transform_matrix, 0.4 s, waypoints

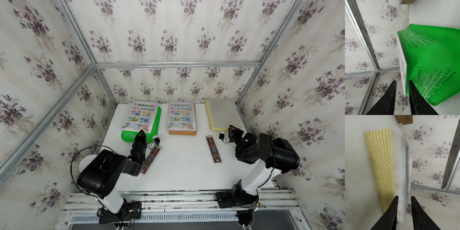R 398 -418 78, 98 -2 -20, 20 -4 98, 26. L 399 203 112, 99 3 -14, -14 4 -99, 23. Camera -40 43 786, 65 -6 -76, -10 -99 0
right matrix: 0.027 0.204 0.979 0.398 0.999 -0.036 -0.020 -0.418 0.031 0.978 -0.204 0.078; gripper: 0.026
left matrix: 0.025 -0.144 0.989 0.399 -0.999 0.040 0.031 0.203 -0.044 -0.989 -0.143 0.112; gripper: 0.023

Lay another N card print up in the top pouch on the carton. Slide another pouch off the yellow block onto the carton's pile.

right gripper: 0.000
left matrix: 0.022 -0.144 0.989 0.400 -0.999 0.040 0.028 0.203 -0.043 -0.989 -0.143 0.112; gripper: 0.000
